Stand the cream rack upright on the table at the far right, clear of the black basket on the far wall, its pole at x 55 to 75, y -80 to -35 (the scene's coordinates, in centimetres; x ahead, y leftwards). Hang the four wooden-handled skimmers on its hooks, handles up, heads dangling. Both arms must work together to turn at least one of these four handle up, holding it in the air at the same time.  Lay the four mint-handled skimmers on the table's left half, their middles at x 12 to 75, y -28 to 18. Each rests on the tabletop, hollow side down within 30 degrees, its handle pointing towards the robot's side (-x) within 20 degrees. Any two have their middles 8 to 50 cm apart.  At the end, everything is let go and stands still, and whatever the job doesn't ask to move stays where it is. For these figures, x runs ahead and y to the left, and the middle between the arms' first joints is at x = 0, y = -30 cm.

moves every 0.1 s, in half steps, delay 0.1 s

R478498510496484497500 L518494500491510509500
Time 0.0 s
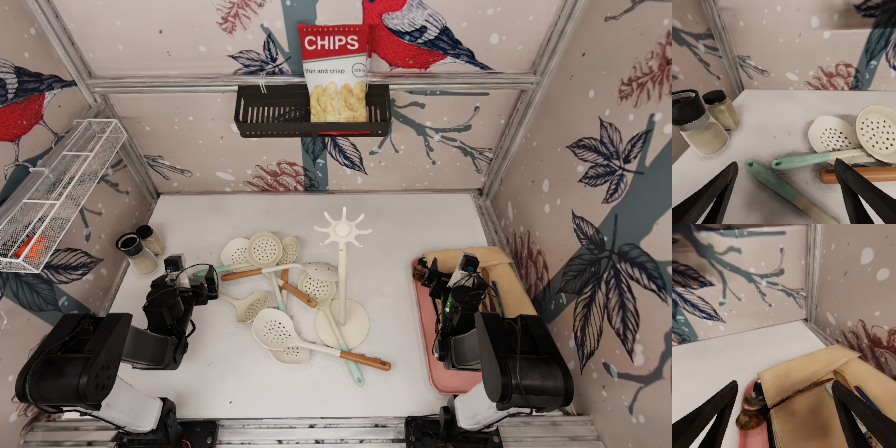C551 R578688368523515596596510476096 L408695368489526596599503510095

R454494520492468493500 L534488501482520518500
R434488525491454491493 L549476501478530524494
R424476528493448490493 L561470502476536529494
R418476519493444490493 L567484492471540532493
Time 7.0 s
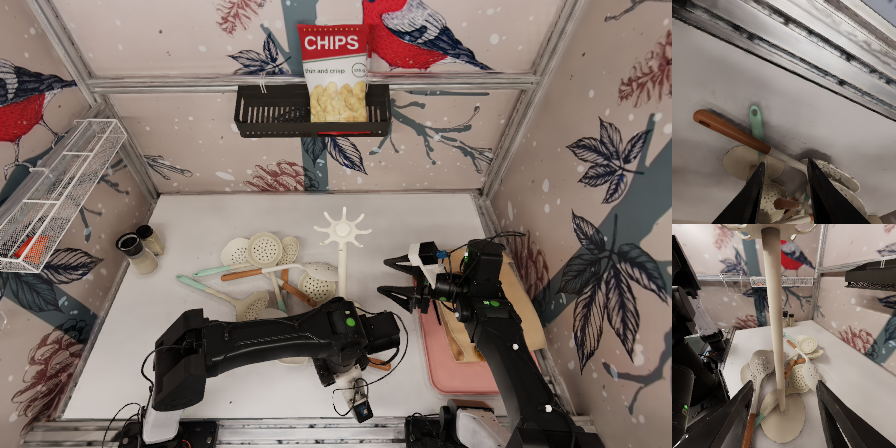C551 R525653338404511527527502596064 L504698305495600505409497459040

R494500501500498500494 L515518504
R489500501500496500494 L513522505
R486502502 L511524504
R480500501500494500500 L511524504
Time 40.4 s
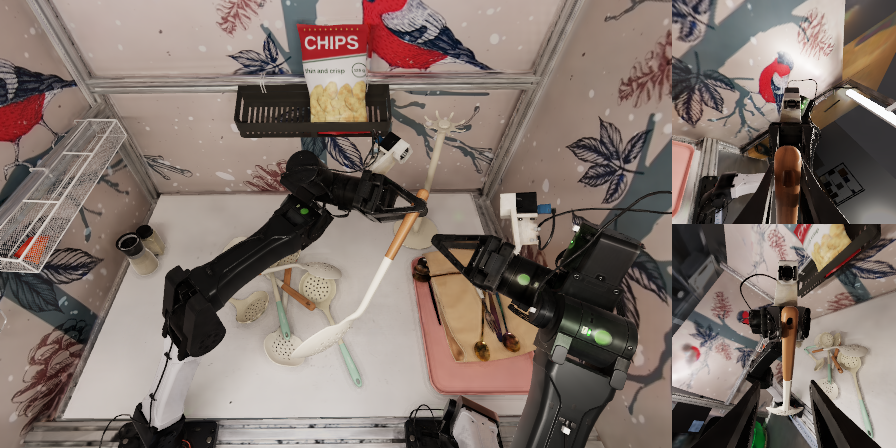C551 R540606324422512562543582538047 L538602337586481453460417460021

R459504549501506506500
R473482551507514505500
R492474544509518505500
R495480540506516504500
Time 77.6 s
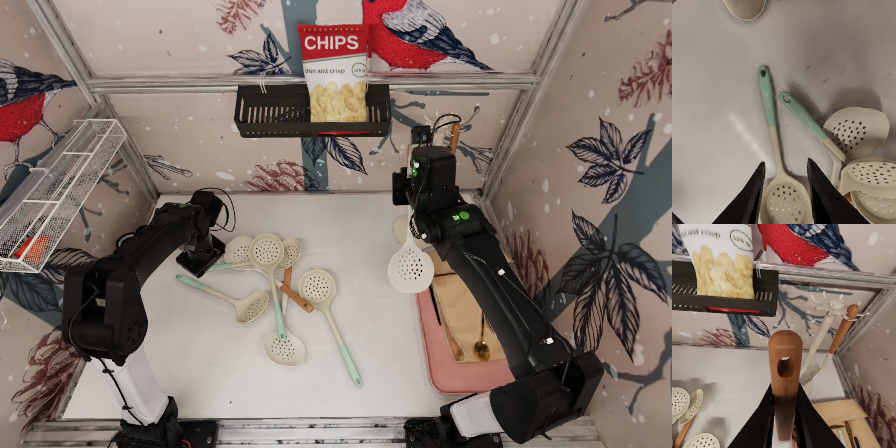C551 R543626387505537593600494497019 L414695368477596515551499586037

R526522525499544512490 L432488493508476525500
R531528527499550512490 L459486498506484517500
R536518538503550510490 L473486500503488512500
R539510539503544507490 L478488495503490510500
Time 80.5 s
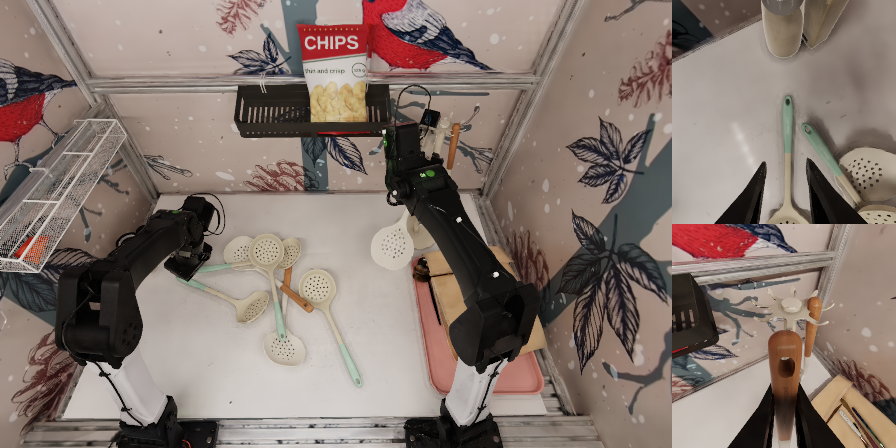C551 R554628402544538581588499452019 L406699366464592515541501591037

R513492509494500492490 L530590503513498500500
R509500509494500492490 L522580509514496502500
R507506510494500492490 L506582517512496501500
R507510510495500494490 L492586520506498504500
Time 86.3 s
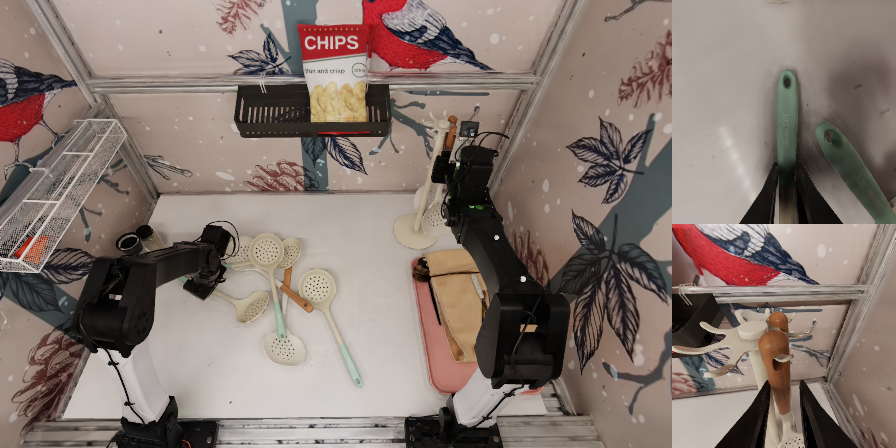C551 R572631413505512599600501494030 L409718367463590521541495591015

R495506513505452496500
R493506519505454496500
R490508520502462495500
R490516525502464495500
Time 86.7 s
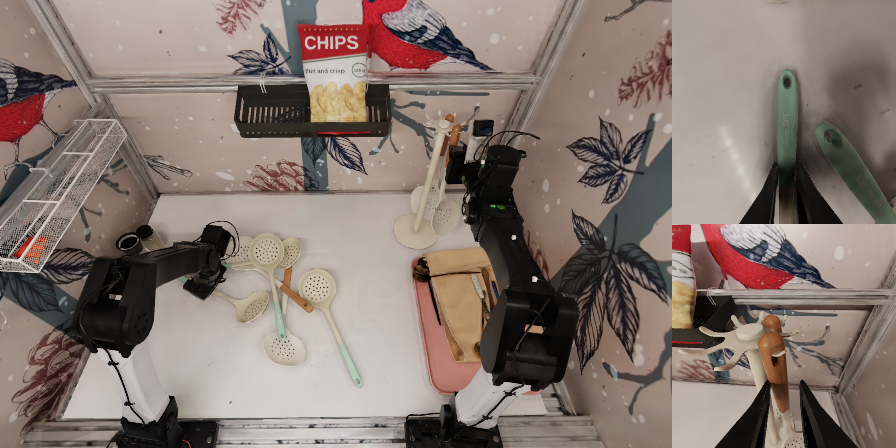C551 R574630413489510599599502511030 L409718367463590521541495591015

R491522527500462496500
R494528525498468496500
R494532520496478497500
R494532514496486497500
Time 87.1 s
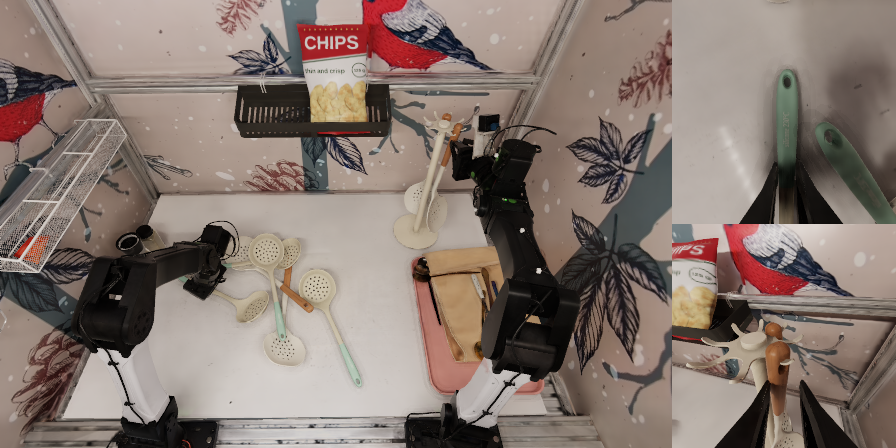C551 R574628415473508596596501527030 L409718367463590521541495591015

R494530514496490497500
R496530515496494495500
R501530515496496495500
R502530514
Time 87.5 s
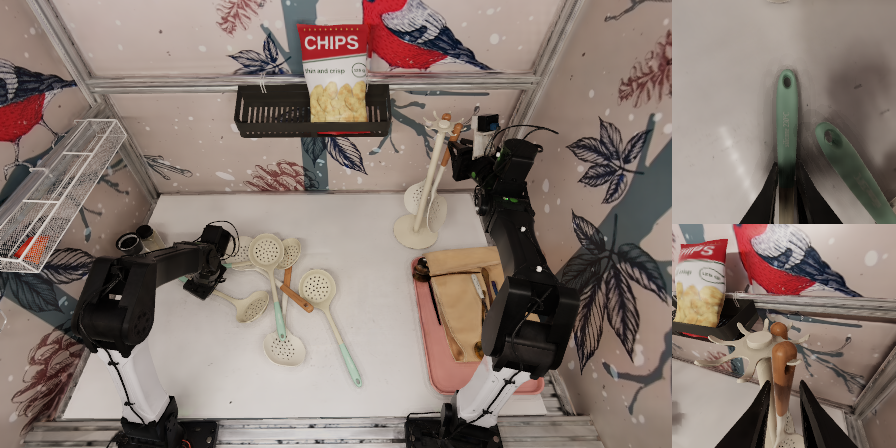C551 R573629415470508595595500530030 L409718367463590521541495591015

R503522510
R504510503 L504502500
hold
hold
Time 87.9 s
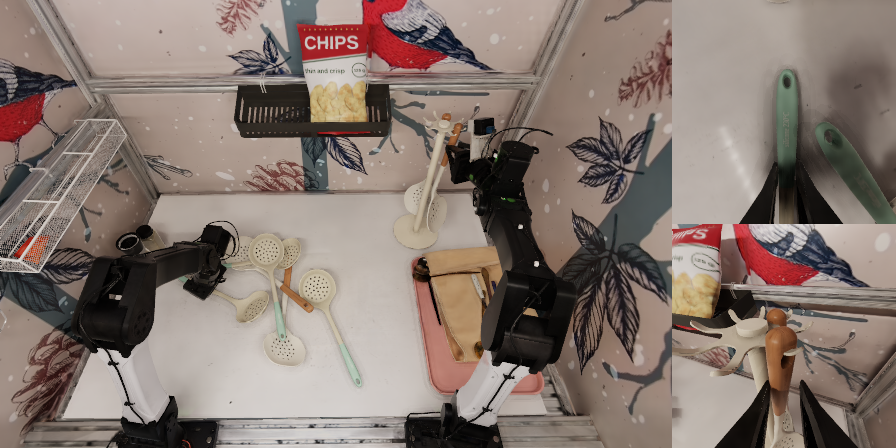C551 R573632417469511595595500531030 L409718367463590521541495591015

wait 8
R507498483 L498476487
R514498469 L492452475
R520498450501500502508 L492422475
R521492439501500502508 L493394481
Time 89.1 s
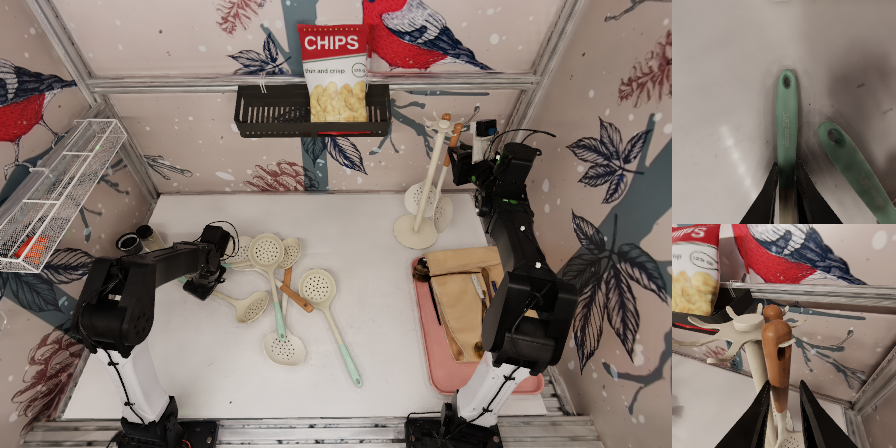C551 R576634414470512595595501530033 L408717364463591518541498591015

R511486450 L496396497508502498490
R502486444506494499500 L501386511511502499490
R497498435504492500500 L501382511510502497490
R498504441503492501500 L502394508508502498490
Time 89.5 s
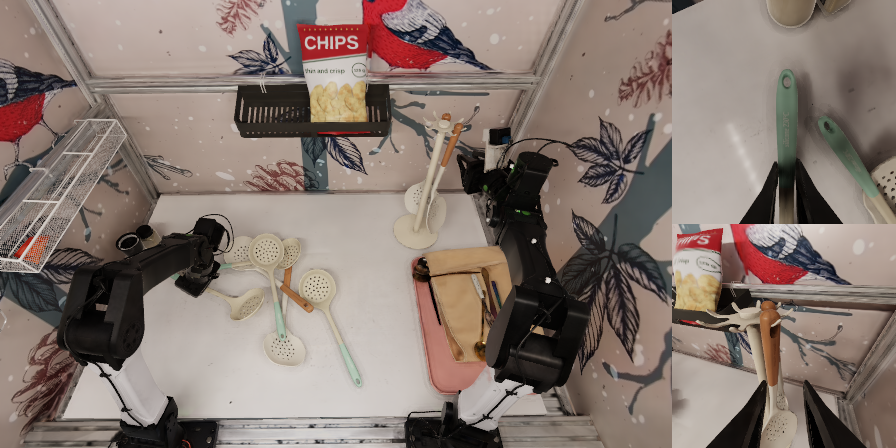C551 R579634405470512595595501530038 L408706363464592517540499591015

R469508459506486499500 L520402508511502490490
R436514478509478500500 L536414505509502482490
R413534482507474501500 L553418508510502475490
R425524487507478501500 L544428508512500479490
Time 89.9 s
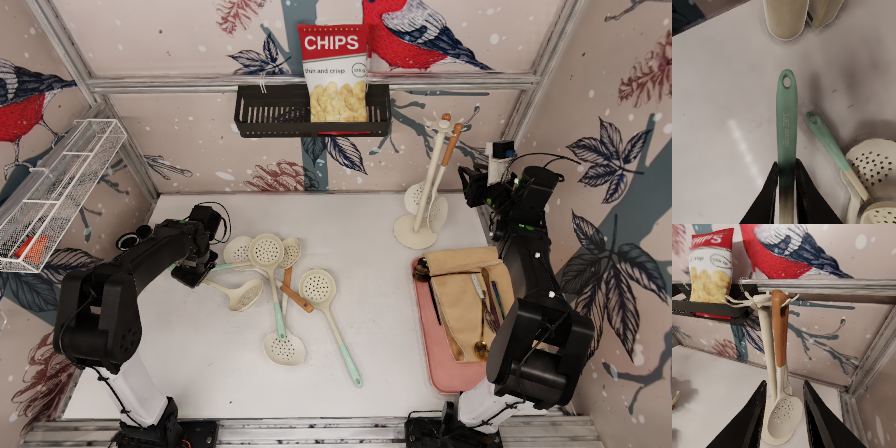C551 R575638401465512593594502535038 L411698365469594517541497591015

R423516484509478500500 L555436509513500476490
R425510478512478501500 L567442505510500471490
R412522474512474501500 L579438511512498465490
R426514476510478502500 L563444512513498472490
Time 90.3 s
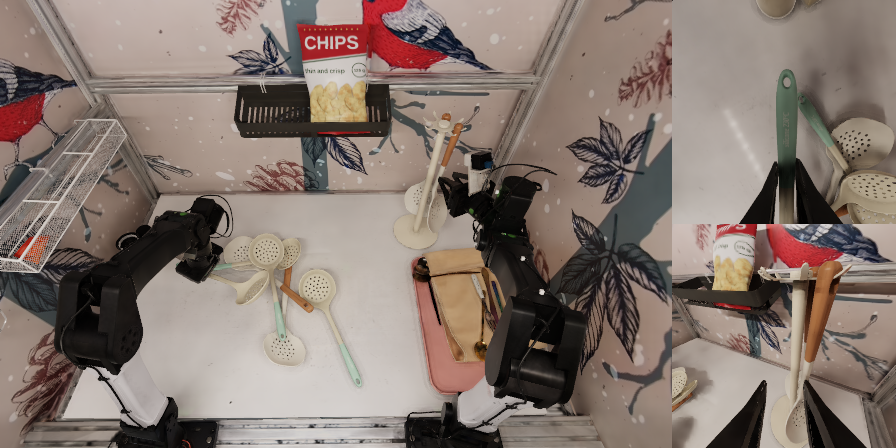C551 R565644399455511589589502545038 L419695365480597517540492591015

R429510472510478502500 L566448508510498471490
R427510469510478502500 L571450504507498468490
R415520461510474502500 L583446507507498463490
R429514468508478503500 L568452507508498470490
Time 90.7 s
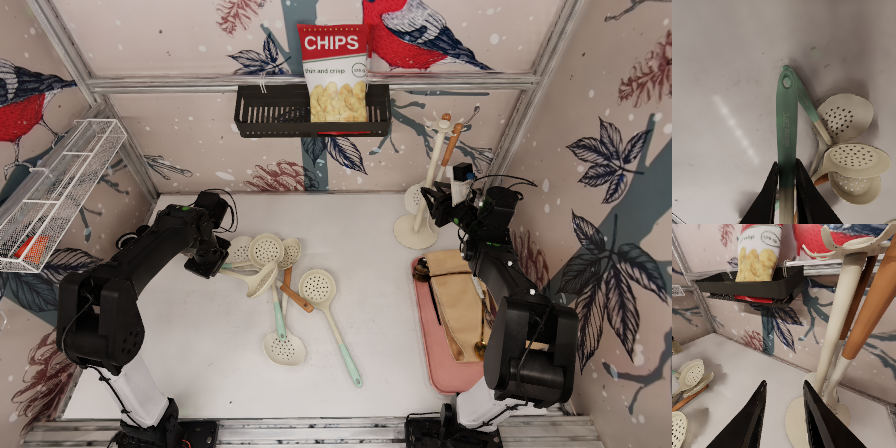C551 R554649396446509584584502554038 L428691366493598518538486591015

R431512462509478505506 L570458502505498469490
R431510458511478504506 L572460498502498468490
R419522448509474505500 L584454499500500464490
R435512458508478503500 L570456502503500470490
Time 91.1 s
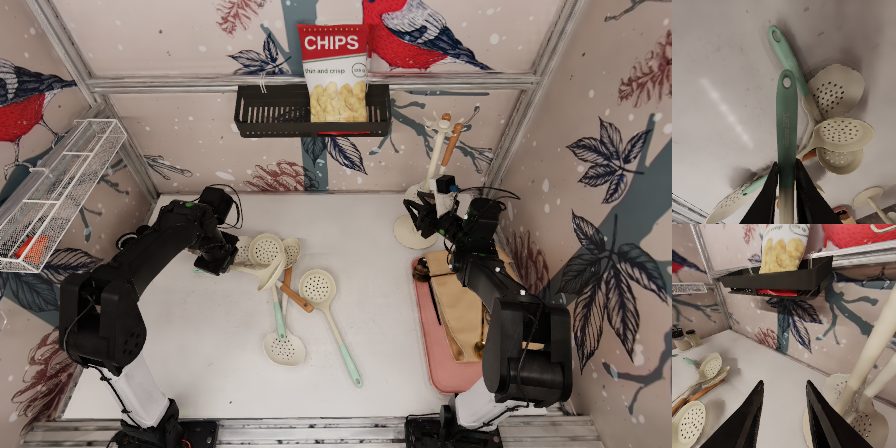C551 R546654392439508579579502561043 L435689366505599517536483592015

R438508454508478503500 L569456500500500469490
R438508450511478504500 L573454494498500468490
R426520438509474505500 L583450493498500463490
R438514450506478504500 L571454495500500469490
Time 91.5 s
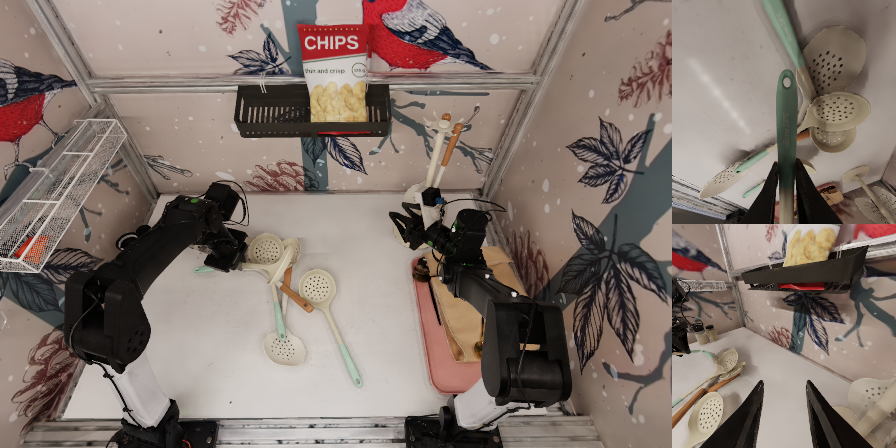C551 R536659385430506571571502570043 L446686365519597514533481592015

R443510446508478503500 L571454490498500468490
R443510441509478505500 L573452489495500467490
R434522428507474505500 L583446489493500463490
R445514442506478504500 L570450488497500470490
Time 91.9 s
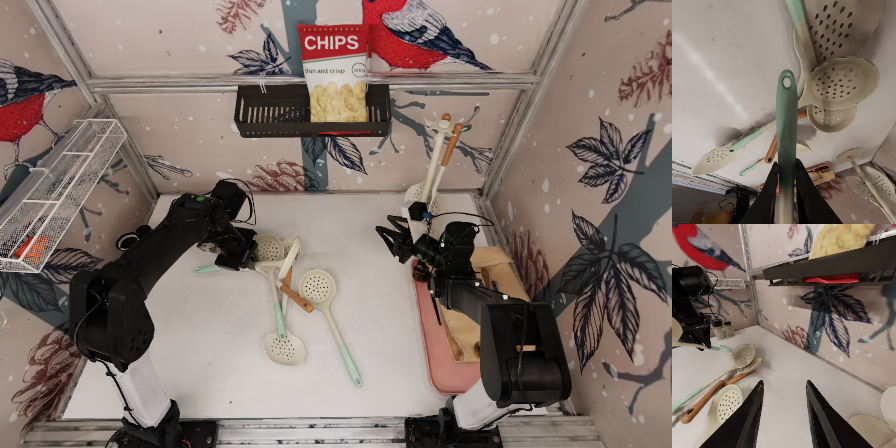C551 R527663377423505563564502577043 L455684364531594509530481593015

R451508439506478504500 L568450485496500469490
R451508435506478504500 L571450481493502468490
R443520419506474504500 L579446480491502462490
R453514436506480504500 L568448485494502470490
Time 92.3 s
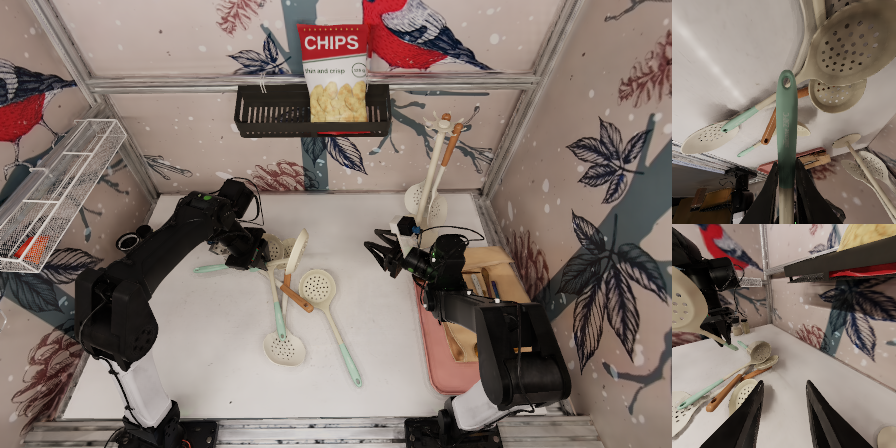C551 R520667369417503555555502583043 L463681362542590504529482594015

R459510433506480504505 L566448481493502468490
R461508428507478505505 L570444479491502467490
R453516412504474505500 L577442476488504461490
R462510430504478505500 L566446479491504469490
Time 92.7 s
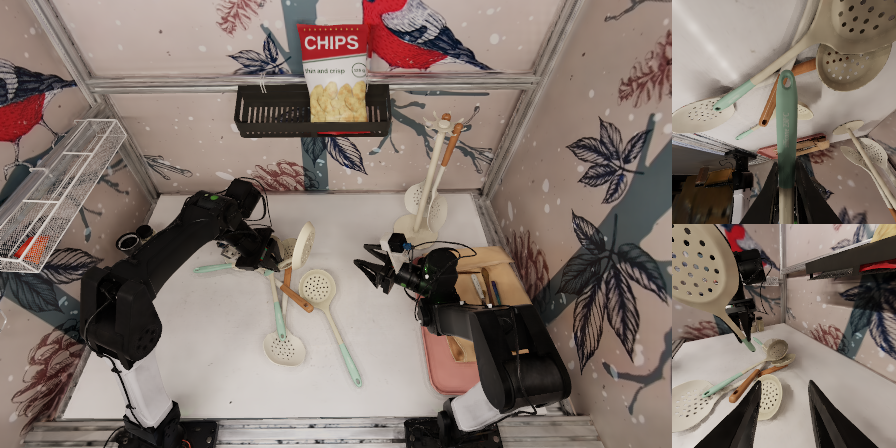C551 R514671360412502547547502588048 L471679359553585498527485595015

R465508428506478504500 L564444476491504467490
R469506422507478505500 L566440475490504465490
R464516406504474505500 L573436471488504461490
R472508424504478505500 L561442479491504469490
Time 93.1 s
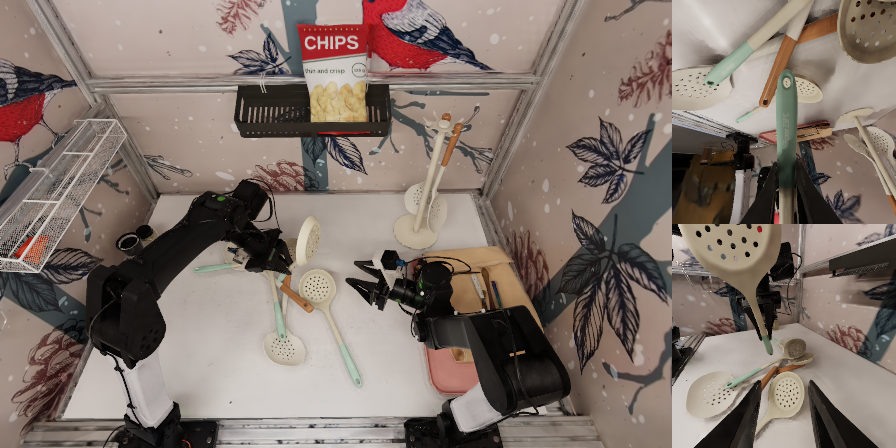C551 R509674349407501537537501593048 L478676355562578491527490596015

R482496453504486505500 L565438478490506465490
R493490477504494505500 L566436475487506464490
R495494480 L567434472486506462490
R496498482 L555438476491506469490
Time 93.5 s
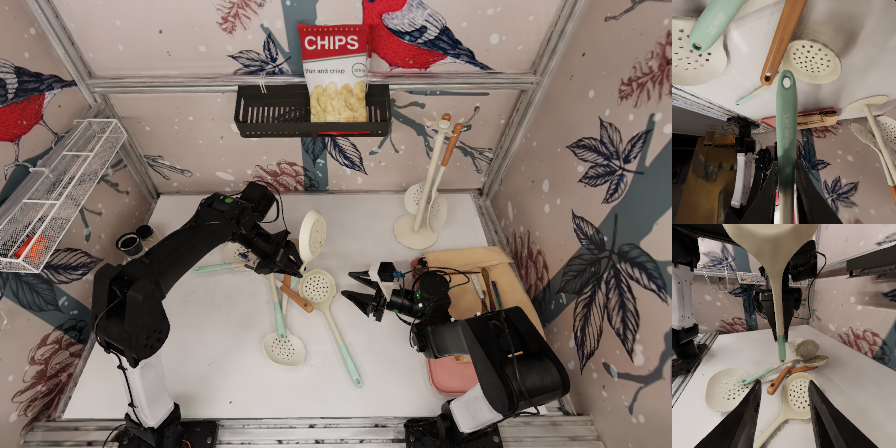C551 R507674346406499533533499594048 L485674351569570483528495596015

R494500483 L548440479492506470490
R494502483 L542442482493504472490
R496500487 L540444483491504473490
R498500492 L538446482494506474490
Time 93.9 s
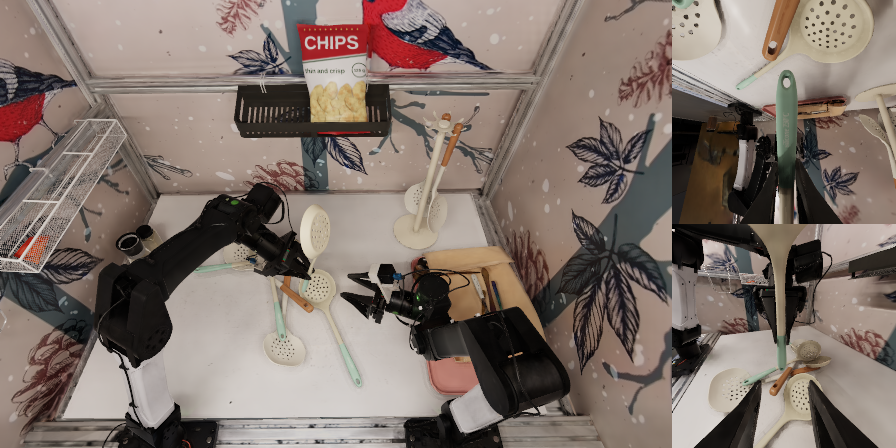C551 R507674344405498532532500595048 L490671349574563479528499596015

L535448481495506476490
L534450483496506478490
L532450483496506478490
L532450483495506480490
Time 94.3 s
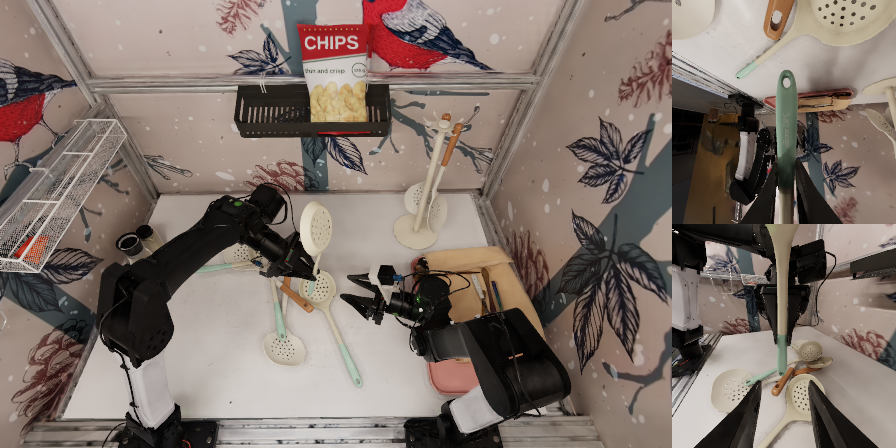C551 R507673343405498532532500595048 L493669347577559475530501595015

L527452487498504481490
L522454490500504482490
L518454491501502484490
L516456492504502485490
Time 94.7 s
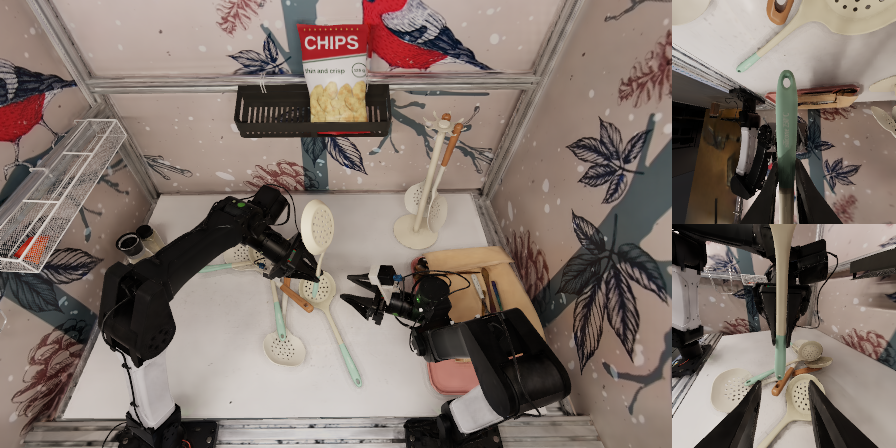C551 R507673343405498532532500595048 L494669346578557474530503595015

L514458493503502488490
L514458491505504487490
L512460492503504488490
L509464496505502491490
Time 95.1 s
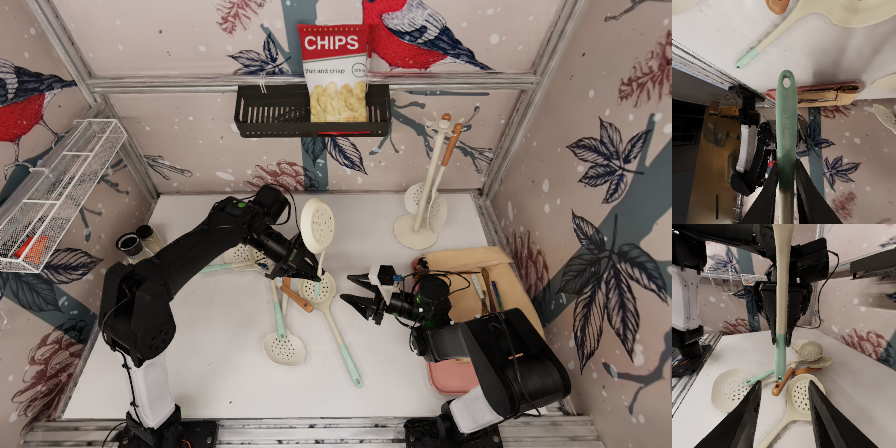C551 R507673343405498532532500595048 L495667346580554472531503595015

L504472498505500493490
L501482497
L498486496
L496492497
